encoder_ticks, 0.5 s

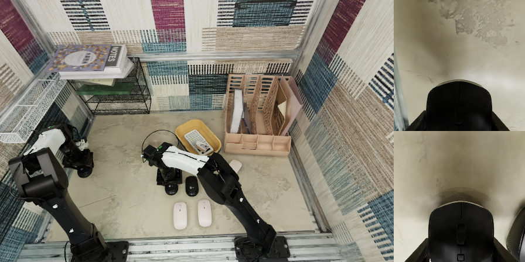R joints 54 133 110 -68 0 52, 264 52 35, -3 -2 -100, 2 -100 1, 60. L joints 23 114 89 -66 0 16, 343 454 77, -2 0 -100, 13 -99 0, 60. Camera -115 -65 875, 63 -1 -78, -3 -100 -1
2661,3566,3296,1277,2045,2641,60,2311,3346,3063,1301,2052,2230,60

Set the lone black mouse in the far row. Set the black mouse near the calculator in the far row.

2665,3572,3277,1315,2052,2658,77,2311,3346,3063,1301,2052,2230,20
